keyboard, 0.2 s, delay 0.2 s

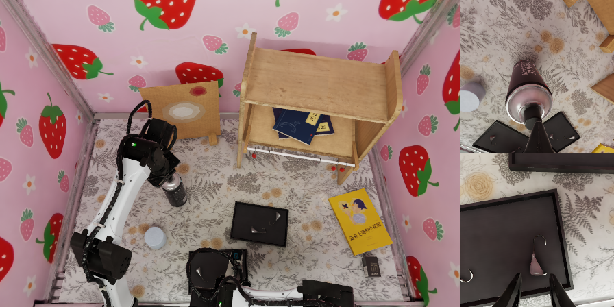R 12 1040 103, 8 91 40, 99 -2 -14, 32. L -193 869 394, 6 98 20, 68 -19 71, 0. Camera 1085, 0 88 47, 100 0 0

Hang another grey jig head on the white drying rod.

R> d2 f5 x1
